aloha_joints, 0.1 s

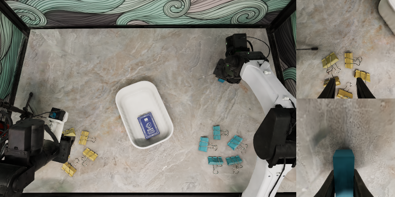R joints 1 132 104 -47 8 27, 503 -317 17, 26 -15 -96, -44 -90 2, 22. L joints -8 57 45 -53 2 4, 230 263 128, 42 -10 -90, -23 -97 1, 36. Camera 166 -4 753, 30 1 -95, 0 -100 -1
[-0.146, 1.002, 0.791, -0.918, 0.043, 0.069, 0.38, 0.022, 2.308, 1.818, -0.816, 0.146, 0.463, 0.24]

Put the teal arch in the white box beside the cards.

[-0.146, 1.002, 0.791, -0.918, 0.043, 0.069, 0.39, 0.022, 2.306, 1.820, -0.812, 0.146, 0.463, 0.00]
